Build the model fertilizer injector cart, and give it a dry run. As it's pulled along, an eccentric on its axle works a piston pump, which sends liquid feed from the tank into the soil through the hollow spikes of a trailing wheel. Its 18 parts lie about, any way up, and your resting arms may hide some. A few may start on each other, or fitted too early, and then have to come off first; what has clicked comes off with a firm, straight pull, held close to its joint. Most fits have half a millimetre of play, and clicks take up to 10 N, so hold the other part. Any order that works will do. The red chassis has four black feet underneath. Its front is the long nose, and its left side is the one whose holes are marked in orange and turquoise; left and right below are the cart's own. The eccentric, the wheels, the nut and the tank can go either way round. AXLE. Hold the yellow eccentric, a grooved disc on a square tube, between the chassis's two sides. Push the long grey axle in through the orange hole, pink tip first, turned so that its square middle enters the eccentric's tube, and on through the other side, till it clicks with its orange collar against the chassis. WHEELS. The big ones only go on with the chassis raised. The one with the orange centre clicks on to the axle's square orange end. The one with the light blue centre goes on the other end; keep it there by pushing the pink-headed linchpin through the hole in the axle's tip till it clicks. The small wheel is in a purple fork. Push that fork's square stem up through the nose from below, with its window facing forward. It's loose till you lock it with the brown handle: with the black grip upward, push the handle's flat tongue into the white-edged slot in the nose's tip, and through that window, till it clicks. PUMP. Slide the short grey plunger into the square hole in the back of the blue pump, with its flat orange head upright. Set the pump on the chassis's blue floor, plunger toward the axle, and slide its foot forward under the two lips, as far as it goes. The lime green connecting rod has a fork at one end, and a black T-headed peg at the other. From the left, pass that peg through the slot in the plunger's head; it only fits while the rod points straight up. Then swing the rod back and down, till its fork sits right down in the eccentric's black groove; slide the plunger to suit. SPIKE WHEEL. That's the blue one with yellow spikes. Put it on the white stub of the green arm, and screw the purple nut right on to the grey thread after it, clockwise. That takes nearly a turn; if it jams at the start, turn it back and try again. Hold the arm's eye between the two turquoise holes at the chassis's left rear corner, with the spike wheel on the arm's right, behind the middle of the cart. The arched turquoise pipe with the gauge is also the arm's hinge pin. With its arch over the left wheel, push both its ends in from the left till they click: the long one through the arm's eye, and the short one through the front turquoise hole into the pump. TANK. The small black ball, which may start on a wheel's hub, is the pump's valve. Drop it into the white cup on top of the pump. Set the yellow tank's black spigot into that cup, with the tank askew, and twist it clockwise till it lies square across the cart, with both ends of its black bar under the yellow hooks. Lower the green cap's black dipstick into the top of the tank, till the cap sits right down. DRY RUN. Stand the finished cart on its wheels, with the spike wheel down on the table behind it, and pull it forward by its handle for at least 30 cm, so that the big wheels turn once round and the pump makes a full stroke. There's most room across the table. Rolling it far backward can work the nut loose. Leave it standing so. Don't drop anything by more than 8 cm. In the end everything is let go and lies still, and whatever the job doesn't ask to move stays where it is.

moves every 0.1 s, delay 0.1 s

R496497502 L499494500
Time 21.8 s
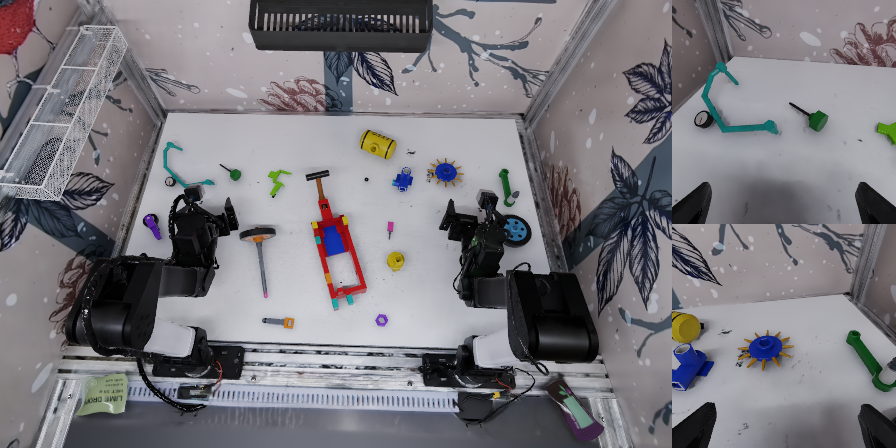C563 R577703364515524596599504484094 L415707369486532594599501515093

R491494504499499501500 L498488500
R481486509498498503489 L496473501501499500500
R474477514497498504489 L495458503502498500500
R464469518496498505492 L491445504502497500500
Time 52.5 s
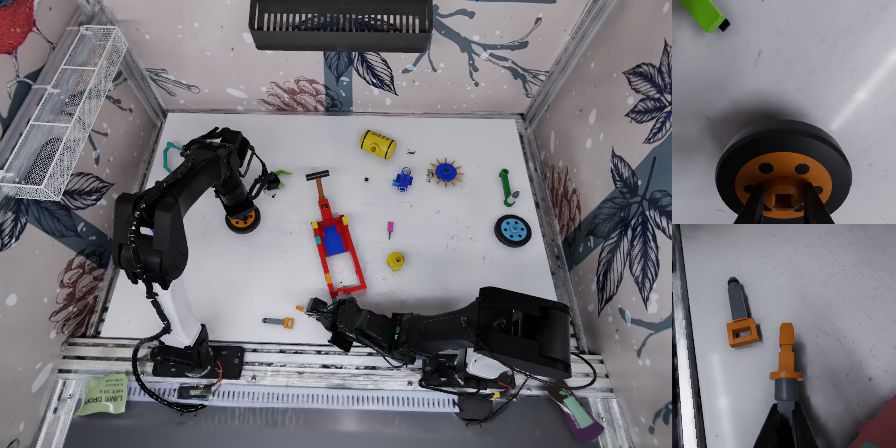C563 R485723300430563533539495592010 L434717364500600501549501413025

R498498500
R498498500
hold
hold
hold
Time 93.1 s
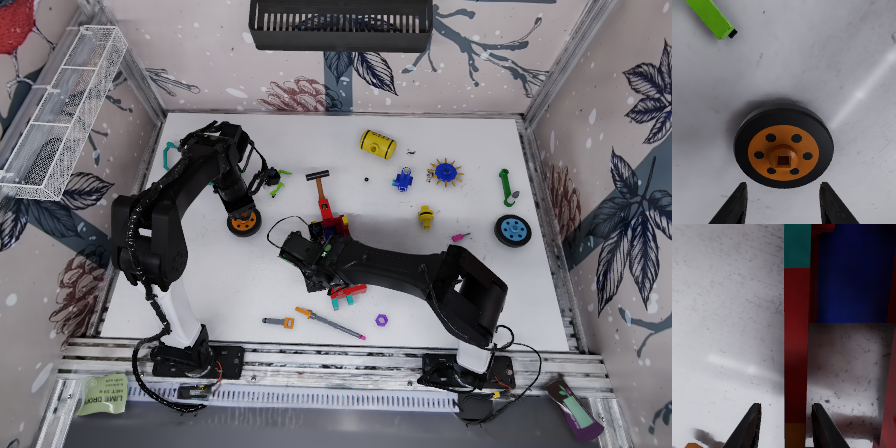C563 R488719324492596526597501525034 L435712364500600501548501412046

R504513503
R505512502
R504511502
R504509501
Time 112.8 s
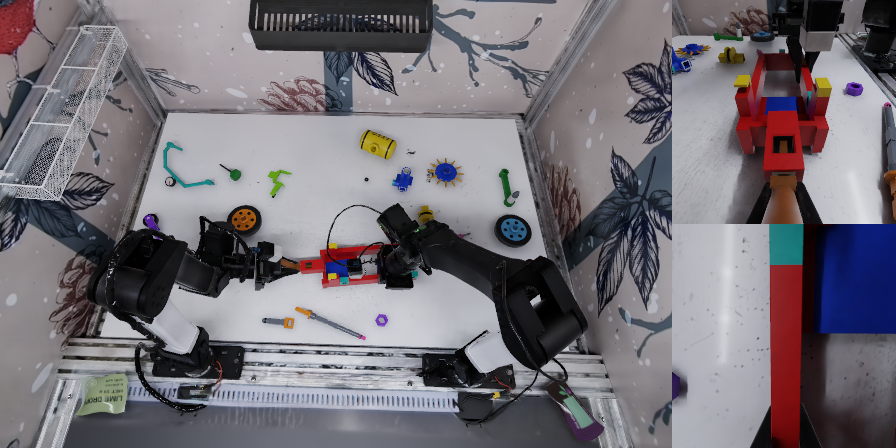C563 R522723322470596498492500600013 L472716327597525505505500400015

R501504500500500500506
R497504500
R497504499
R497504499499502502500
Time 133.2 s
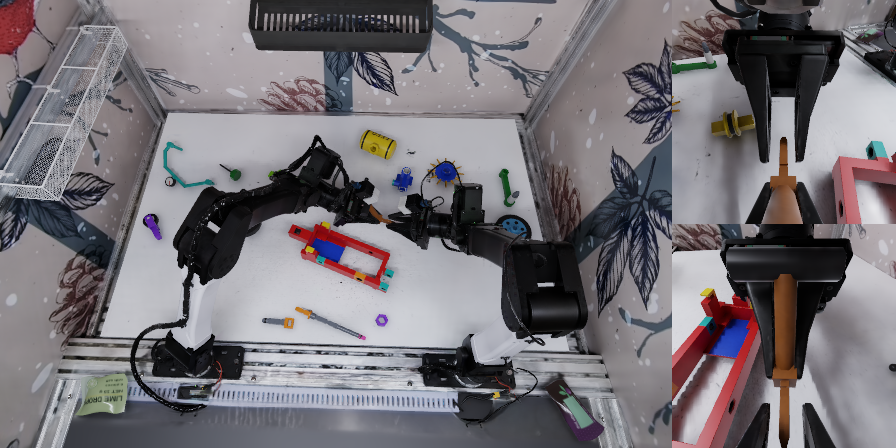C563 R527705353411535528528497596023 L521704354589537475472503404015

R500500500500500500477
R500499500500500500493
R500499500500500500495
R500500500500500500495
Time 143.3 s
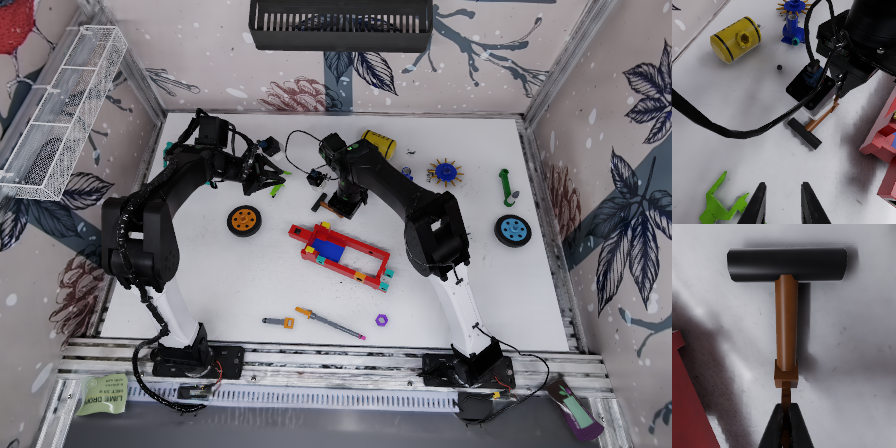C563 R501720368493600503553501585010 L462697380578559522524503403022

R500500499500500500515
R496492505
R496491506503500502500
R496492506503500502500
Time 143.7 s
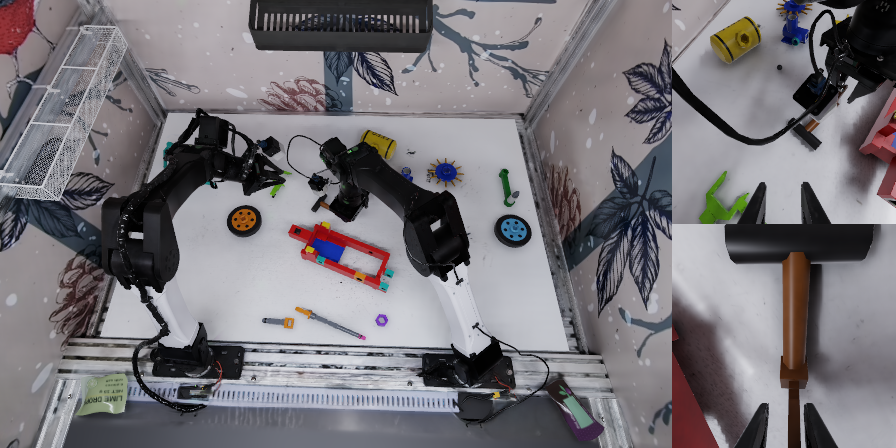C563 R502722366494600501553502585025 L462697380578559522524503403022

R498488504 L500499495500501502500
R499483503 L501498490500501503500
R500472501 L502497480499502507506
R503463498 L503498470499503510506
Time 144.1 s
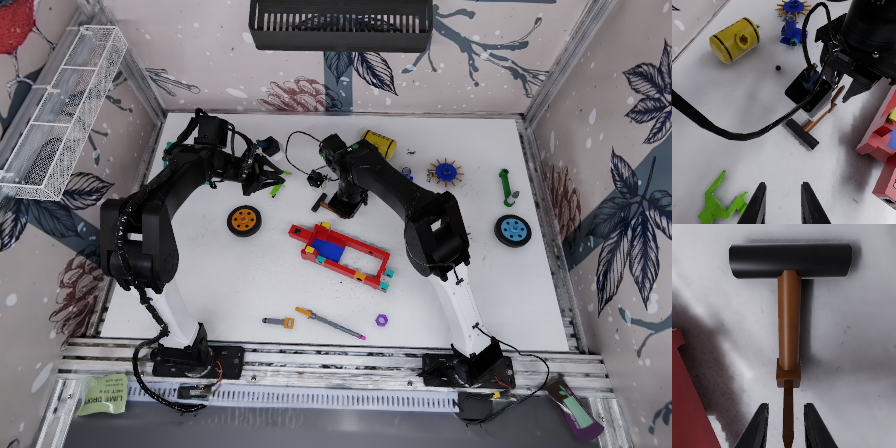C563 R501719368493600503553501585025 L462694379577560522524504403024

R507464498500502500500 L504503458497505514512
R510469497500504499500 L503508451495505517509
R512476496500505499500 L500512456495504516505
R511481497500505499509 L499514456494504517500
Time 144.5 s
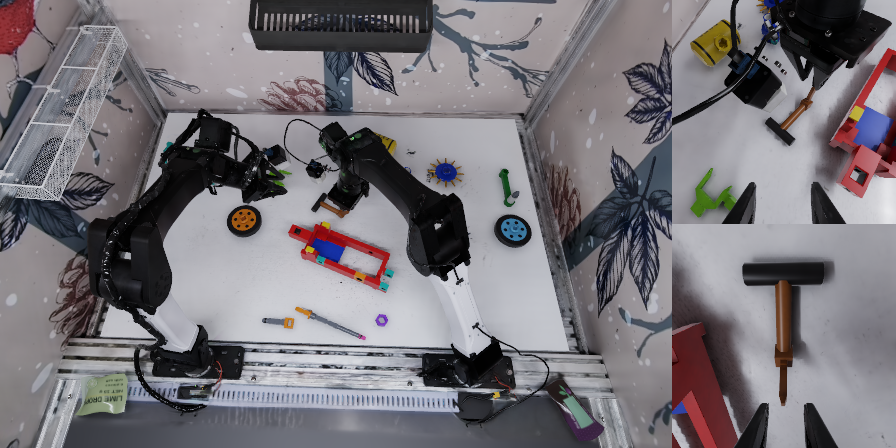C563 R502711369492600504554501584025 L465690367571568519518508402035

R508483499501505500509 L497515455494503518500
R507484500502504500505 L498515451494504520500
R507485502503505501500 L498516449494504520500
R508484503504507501500 L496518449494504521500
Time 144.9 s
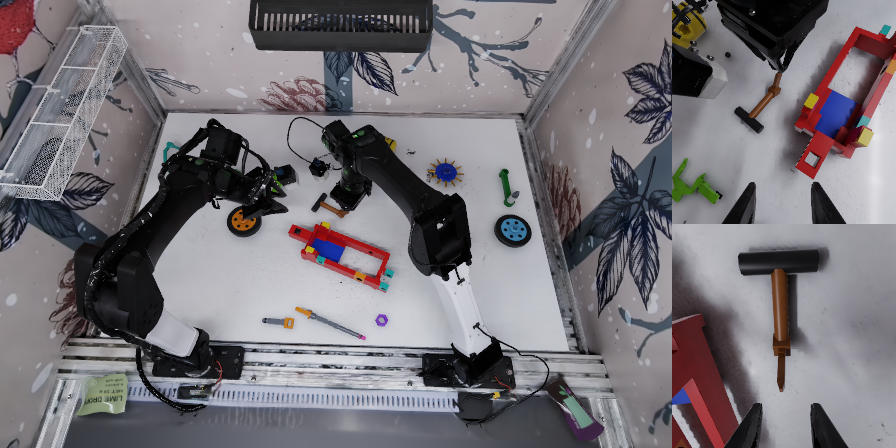C563 R503710368493600503556501583033 L467688353562577515512509401035

R509484504504508501500 L494522450493503521500
R513487507505511501510 L494526451493502521500
R516490509506513501510 L493528453493501521500
R518492511507516501506 L493529454494501521500
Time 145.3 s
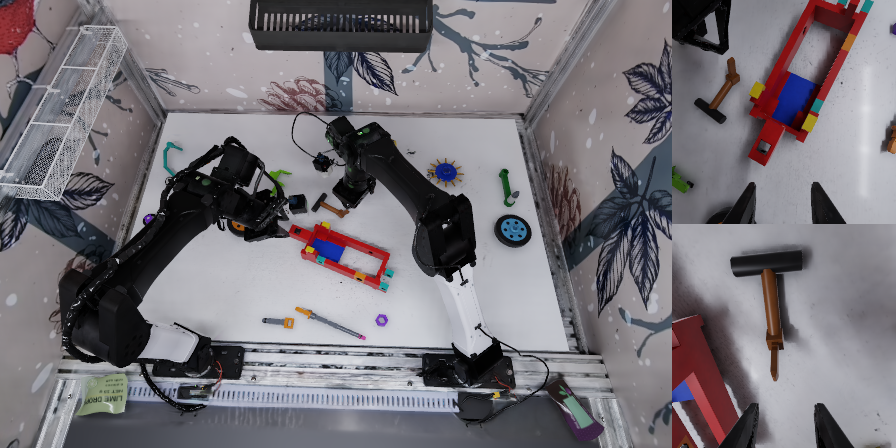C563 R506708369492600506562500579043 L468691337549587509503509400035

R518491515508518502500 L493531457495500520500
R517491517509519503500 L492533458495500520500
R517492518510519503500 L492535460495499520500
R518494517510519503500 L492536462496499519500
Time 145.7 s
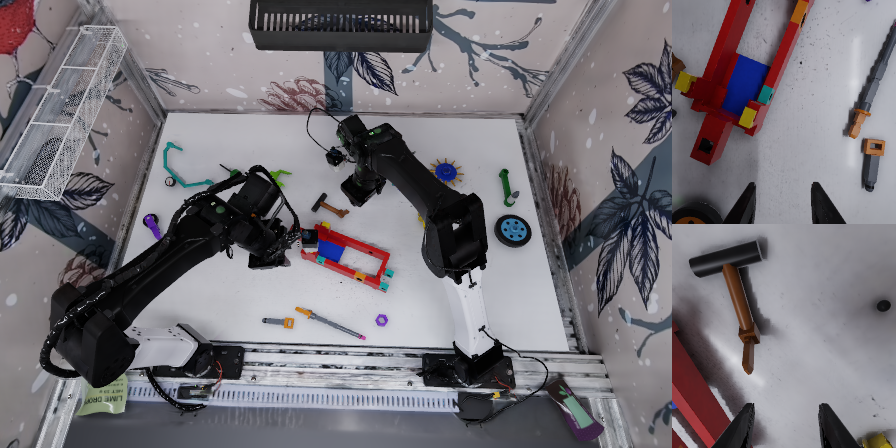C563 R511708372492599511573499568043 L469697323535594505496507400035

R518494518510519503500 L492536463497499519500
R517493519511520503500 L491536464498499519500
R518492520511520503500 L492534466499499518500
R519492520511521503500 L492534466499499518500
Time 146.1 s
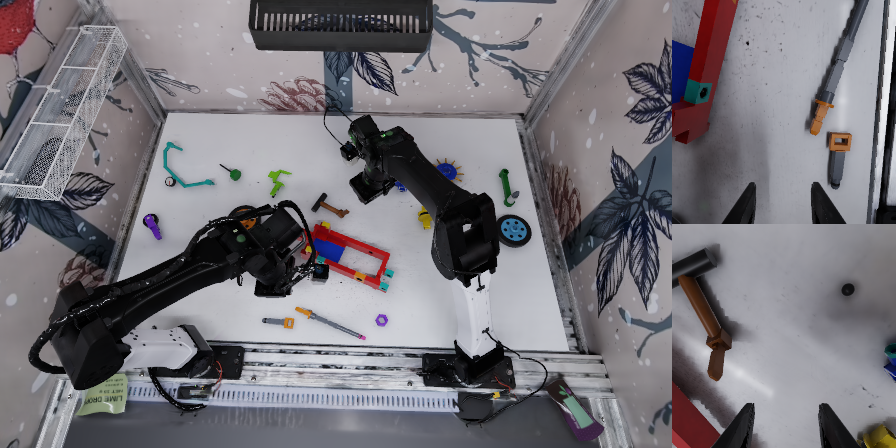C563 R517709375493598517584497555043 L469705309521598501490503401035

R518492519511520503500 L492532470499498517500
R521492521512522503500 L493532472500498517500
R523492523512525503500 L493533473500498517500
R526492525513527504500 L492527482500497514500
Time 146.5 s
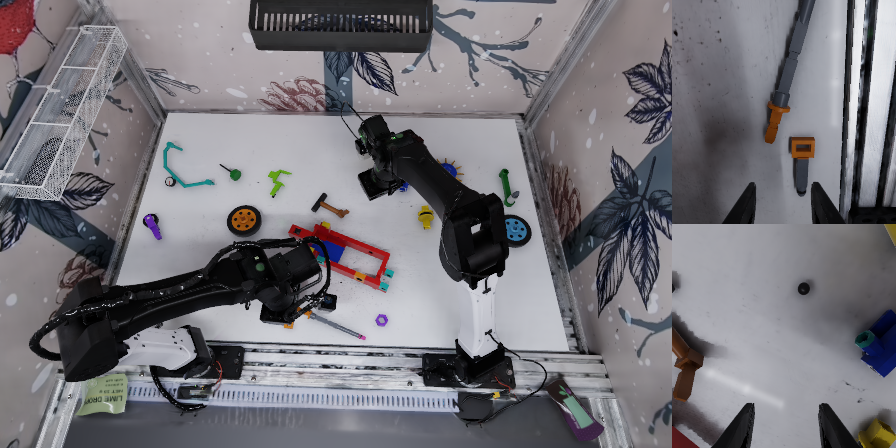C563 R522709379495597525592495538043 L469712298508600500486501401035

R528492526514528504500 L490520493501496510500
R529492525514529504500 L490514502501496507500
R527491526515529504500 L490512503501497507500
R519489521513521503500 L490512502501498507500
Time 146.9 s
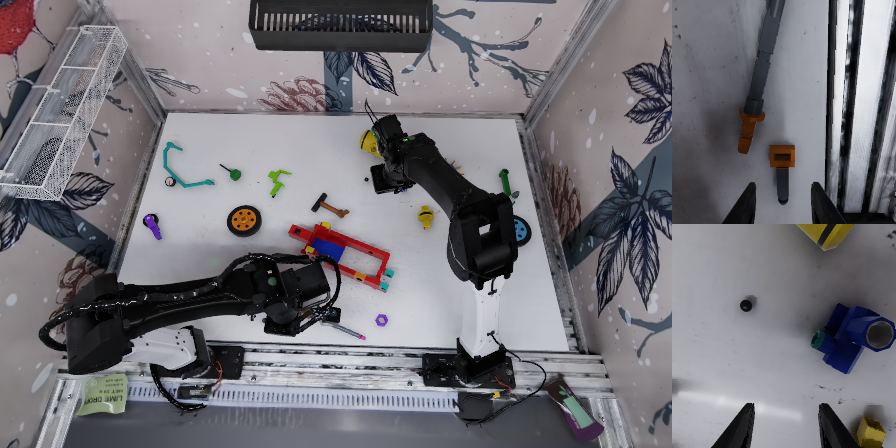C563 R531711385500594533599496513043 L470714296505600500488501401035

R518489519512520503500 L490512502501499507500
R517489517512519502500 L491510501501499506500
R518489517511519502500 L493506501500500503500
R516489514510515501500 L497503501
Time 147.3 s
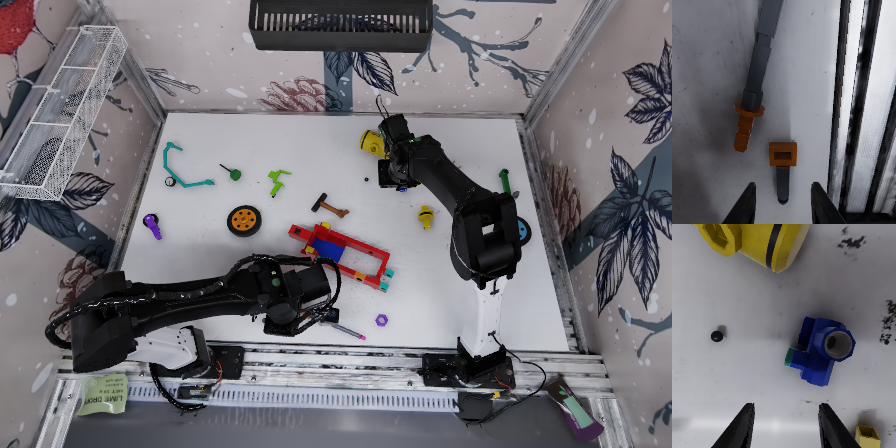C563 R535711388504592538600497497043 L467717296500600501489501401035

R515489513509513501500
R513491511509512501500
R513492510508512501500
R514492510508512500500
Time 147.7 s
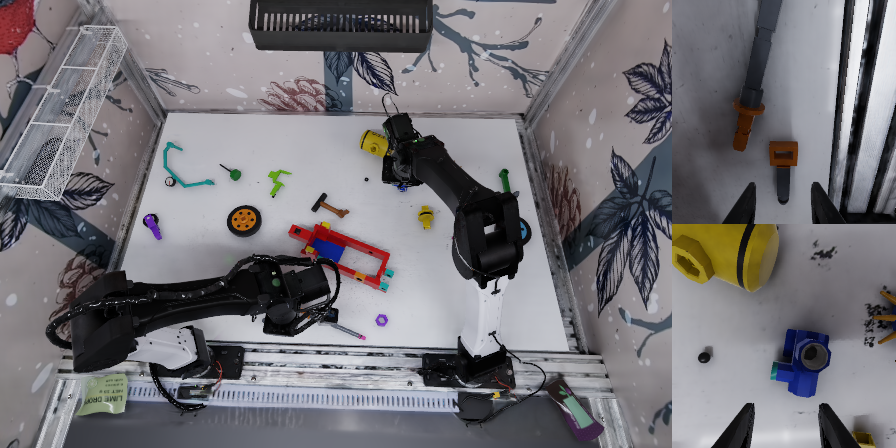C563 R538711390507591541599499487043 L467717296500600501490501401035

R514490511508512500500
R513491510508512500500
R511492508507509500500
R509492507506507500500
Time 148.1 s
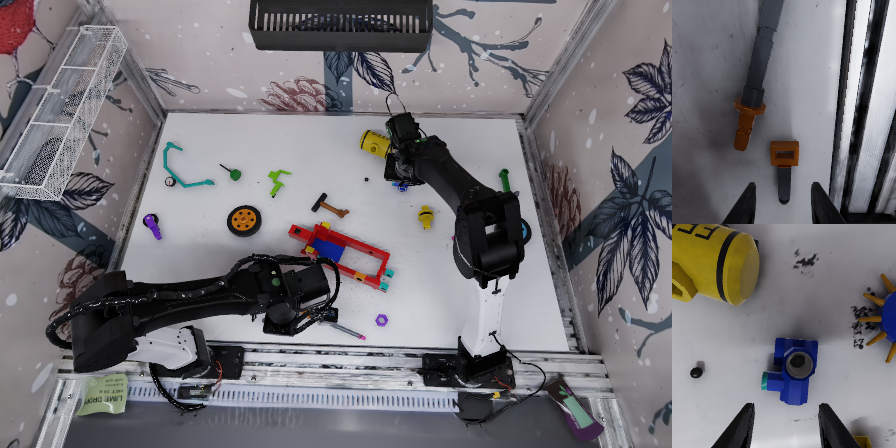C563 R540711392509590544598500480043 L467717297500600501489501401035

R507493505505505499500
R507493504505505499500
R506493504505504499500
R506493504505504499500
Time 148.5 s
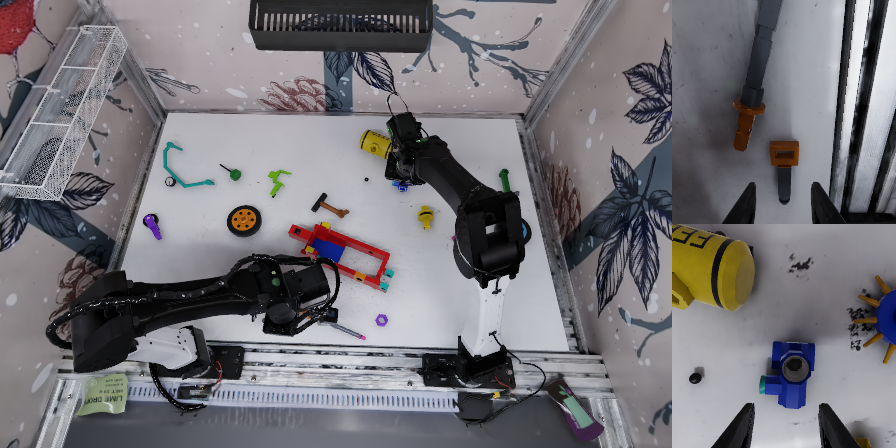C563 R540711392510589544598500478043 L467717297500600501489501401035

R505492503504503499500
R503492503504502499500
R502493503503502500500
R501497501
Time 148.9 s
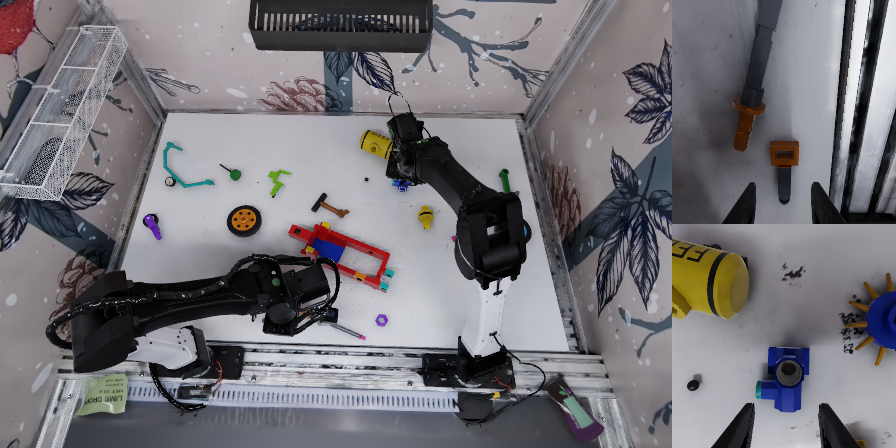C563 R542709393512587547597500475043 L467717297500600501489501401035

hold
R500502499
R500502499
R500502499
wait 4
R500506502 L500504500
R501510505 L500509500
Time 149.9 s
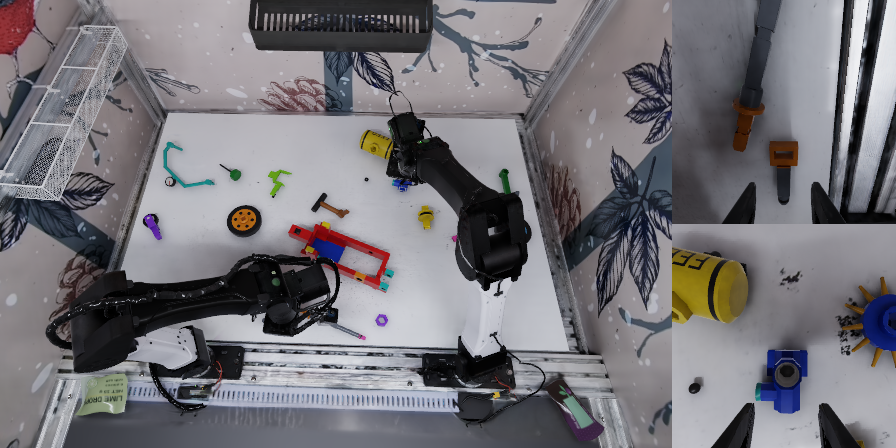C563 R542709393512587548597500475043 L467717296500600501489501401035

R501517508 L500514500
R501522510500500500500 L501516501
R500527510 L502515502
R499528507 L504510503
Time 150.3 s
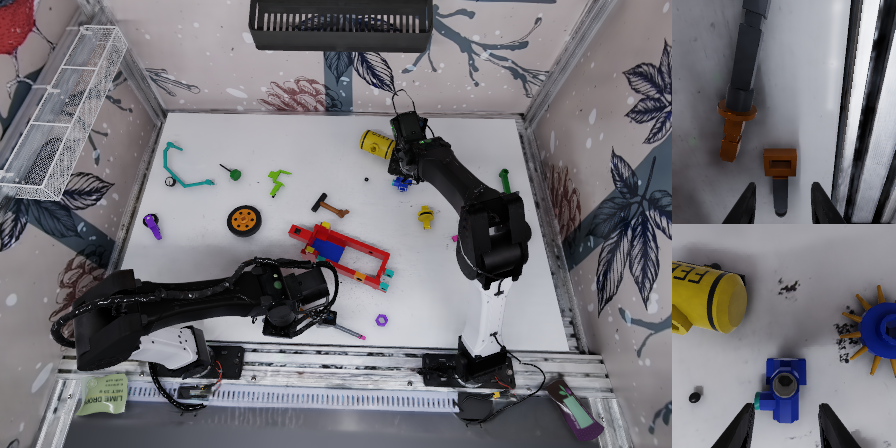C563 R543709396512586550596502473043 L466722296498600500489500401035

R499527506497499499500 L504507502
R499524505498499499500 L504506502
R499524505 L503507501
R499525505497498499500 L503508501
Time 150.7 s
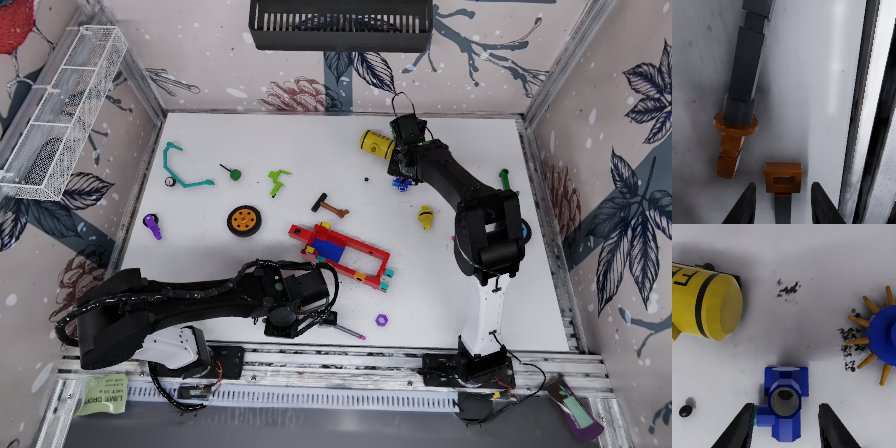C563 R543712397512585551596502473043 L466724296500600501489501401035

R499524504497498499500 L502506501
R499523504497498499500 L503506501
R499521504497498499500 L502506501
R498520503497498499500 L502505501
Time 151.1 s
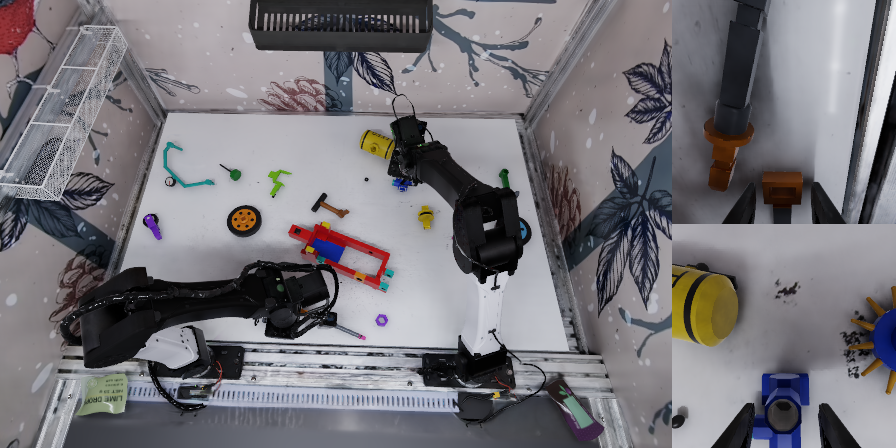C563 R544715399513585551596502472043 L466726296500600501489501401035

R498519502497498499500 L502503501
R497517502497498499500 L502500501
R497515502497498499500
R498516501497498499500
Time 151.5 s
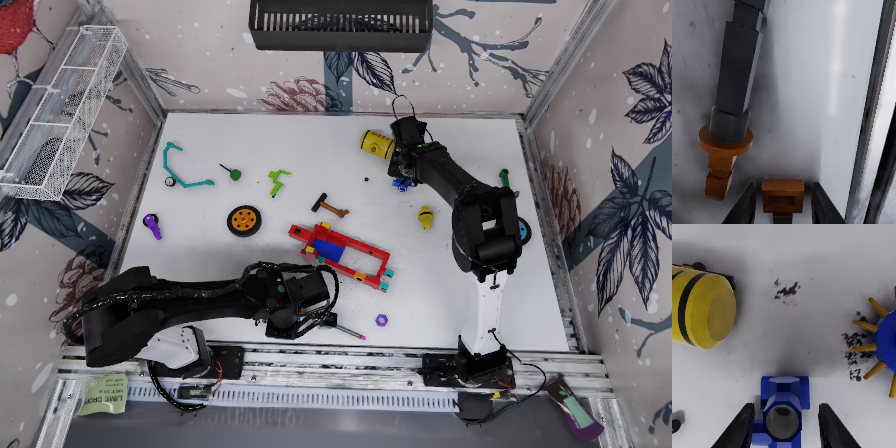C563 R544716399513586550596502472043 L467727296500600501489501401035

R497515501497498499500
R497512502498498499500
R497505502
R497498503
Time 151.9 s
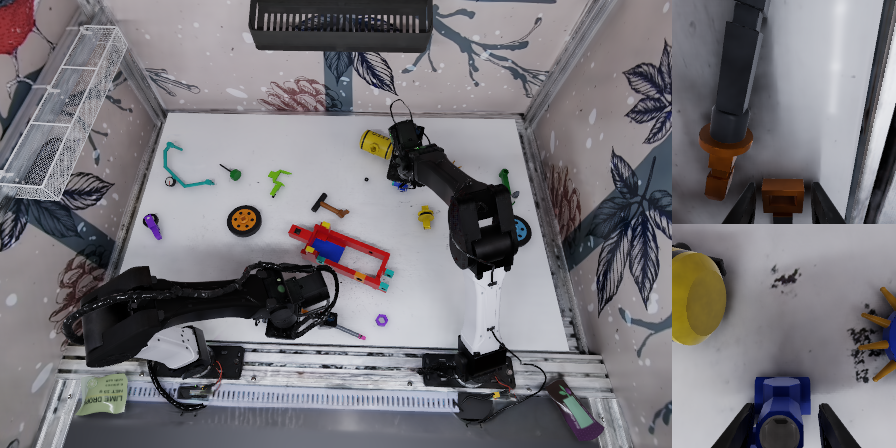C563 R544721398514587547596499473043 L467727296500600501489501401035

R498495503
R499496503
hold
hold
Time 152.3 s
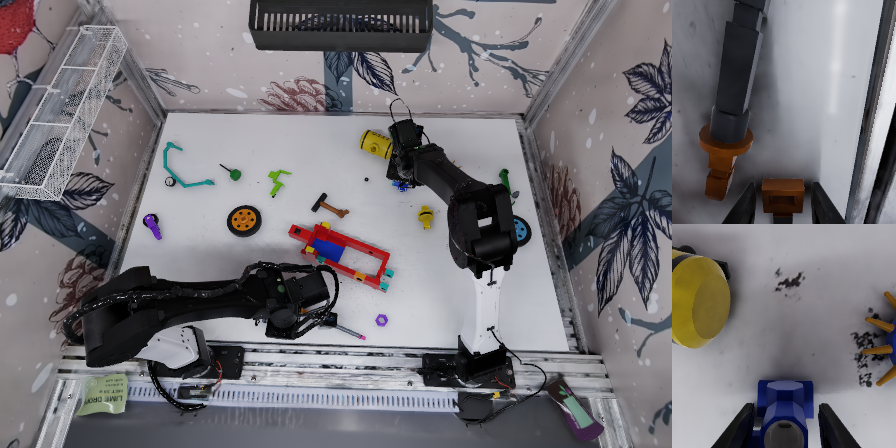C563 R544720399513587548597500474043 L467727296500600501489501401035

hold
hold
R500499499500500500460 L501500500499500500465
R500499499500500500460 L501500500499500500465
R500500499500500500477 L501500500500500500478
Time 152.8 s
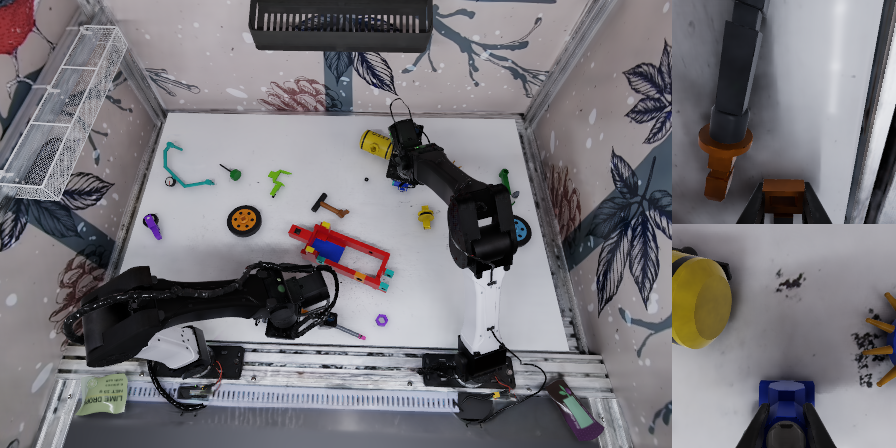C563 R544720399513587548597500474024 L467727296500600500489500401023

R501500499500500500477 L501500500500500500478
R501500499500500500477 L501500500500500500478
R500500499 L501500500
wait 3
R501494499 L501494500
R501489499 L501488500
R495479498499498501490 L503477504502501498490
R488470497499496502490 L502468506504502497490
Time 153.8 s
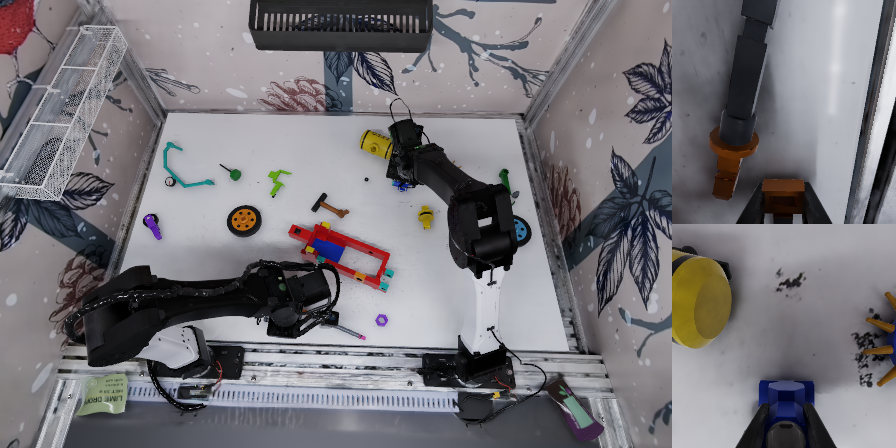C563 R544719399513587547597500474024 L468725297501600500489501401023

R476465495498492505490 L504462512509505495490
R465465492497488506490 L505460518513507494490
R465471489497488506490 L502468518513507496490
R461472486496486507490 L502471519513507497490
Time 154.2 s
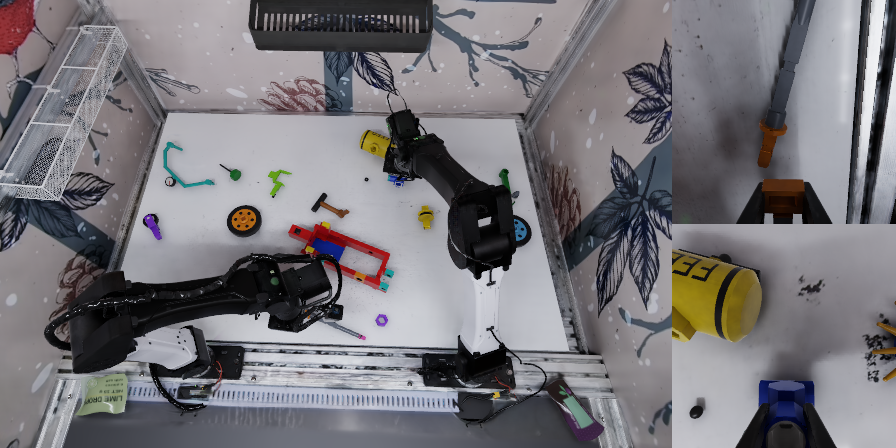C563 R536712399505588547598504482024 L472714301510599509484510402023

R461474483495486507490 L502471520514507497490
R460471484495485508490 L505468522515508495490
R457471482495484508490 L507466523516508493490
R456475479494483508490 L507466524517508493490
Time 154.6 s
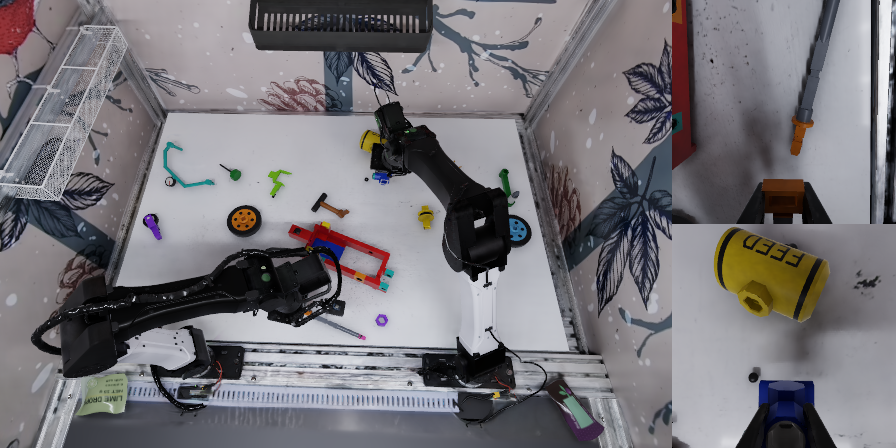C563 R525705397492589544599512496024 L475707306516597518477521405023

R458480478493484507490 L508467524516507493490
R458486475492483508490 L511470526517508492490
R457492474492483508490 L513472527518508491490
R460501474491484507490 L513475526518508491490
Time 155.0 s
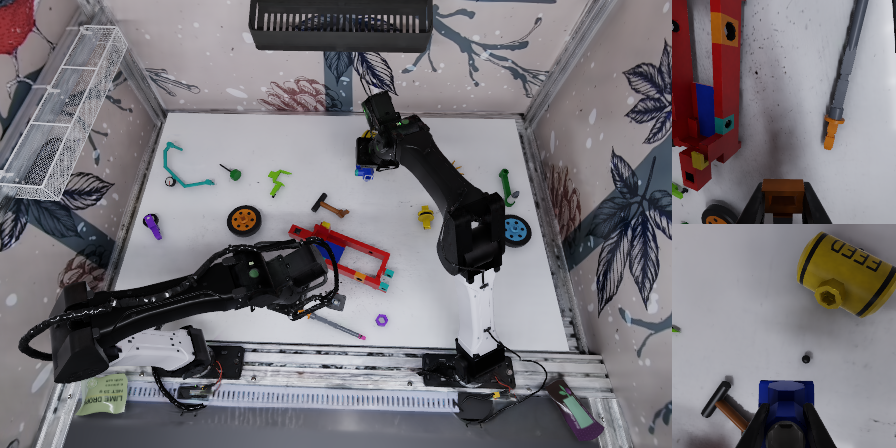C563 R512697393477589541597520511024 L477700311523593528471534410023

R459503472491483506490 L514478526518508490490
R457501472491483507490 L514482527519508489490
R460499473491483507490 L513486526518507490490
R459499470491483508490 L513491526518507490490
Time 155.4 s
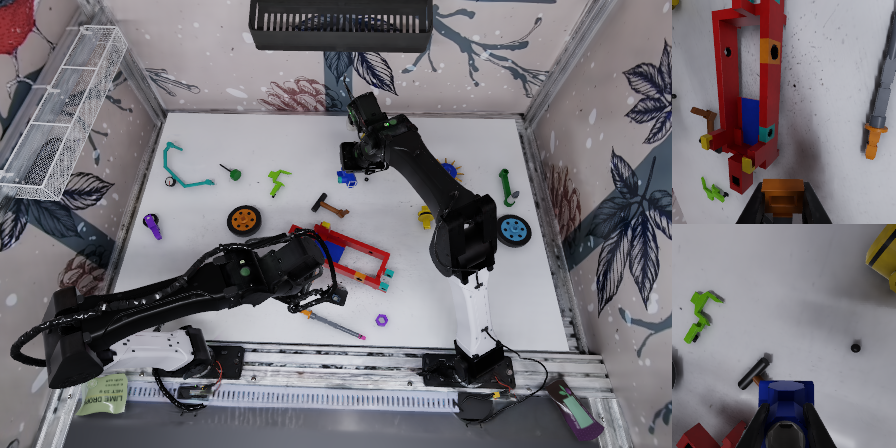C563 R500695387466589531593528524024 L481696317534586538468548419023

R460500468491482508490 L515491527519508489490
R463503468491484507490 L515491525518507489490
R462506467492483508490 L516490526519508488490
R461508465492482508490 L519488527520508487490
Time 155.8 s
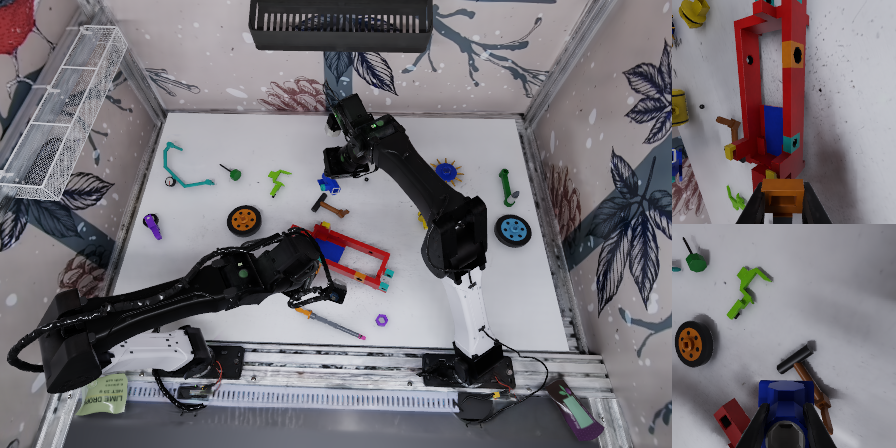C563 R489694380455587521586536536024 L485698323542579545465560428023

R464509467492483508490 L517489525519508488490
R464512465491483508490 L517487523517508488490
R465513465491483509490 L517487521516507488490
R467512466492484508490 L515489519514506489490
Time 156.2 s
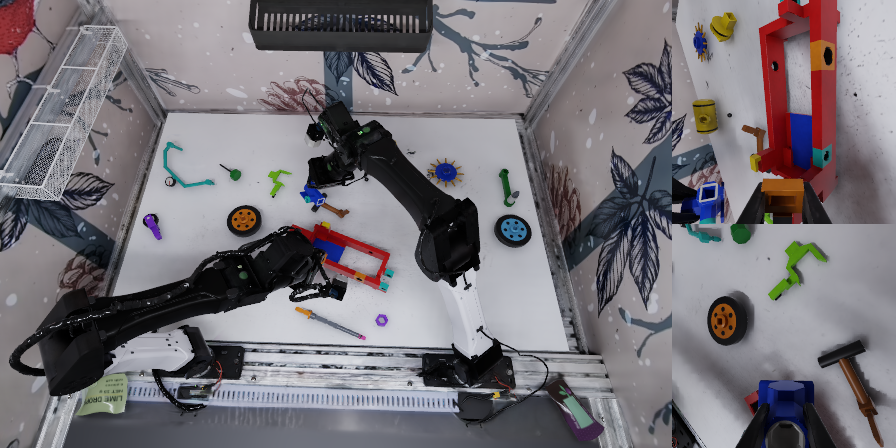C563 R479694371446583509576544547024 L488698330551568552466572439023

R471512468492485508490 L511492516512506491490
R475511473493487507490 L507492515510505492490
R479511477493489506490 L505491514509504492490
R482510481494491505490 L504492511507503493490
